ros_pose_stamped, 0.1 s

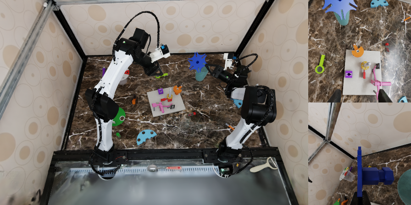R 460 -255 207, 70 71 -2, 46 -47 -75, 6. L 380 21 276, 10 -64 -76, -97 -24 8, 50. Camera -150 43 923, 47 1 -88, -2 -100 -2
right_pose: {position: {x: 0.4601, y: -0.2546, z: 0.2069}, orientation: {x: -0.713, y: 0.022, z: -0.477, w: 0.514}}
right_gripper: {position: 0.0059}
left_pose: {position: {x: 0.3798, y: 0.0213, z: 0.2763}, orientation: {x: 0.747, y: -0.568, z: 0.247, w: 0.241}}
left_gripper: {position: 0.0495}

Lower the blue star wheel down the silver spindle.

right_pose: {position: {x: 0.4462, y: -0.2387, z: 0.2073}, orientation: {x: -0.718, y: -0.072, z: -0.529, w: 0.447}}
right_gripper: {position: 0.0000}
left_pose: {position: {x: 0.3832, y: 0.0192, z: 0.2806}, orientation: {x: 0.747, y: -0.569, z: 0.258, w: 0.228}}
left_gripper: {position: 0.0483}
